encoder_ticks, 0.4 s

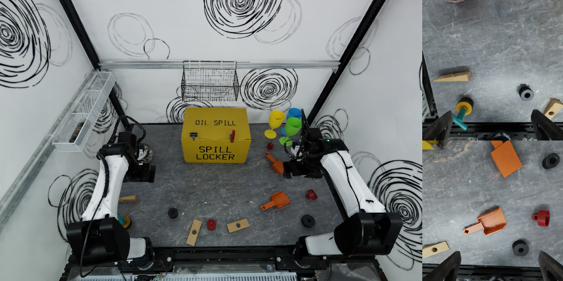R joints -1 82 78 -77 0 -1, 273 -303 199, 16 1 -99, 2 -100 0, 91. L joints 7 80 75 -76 1 7, 261 336 195, 16 1 -99, 0 -100 -1, 91. Camera -119 63 901, 64 -2 -77, -1 -100 1
2037,2981,2939,1176,2043,2036,91,2133,2955,2902,1182,2056,2123,91

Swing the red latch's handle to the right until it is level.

2079,2969,2939,1204,2051,2083,81,2133,2955,2902,1180,2057,2124,91
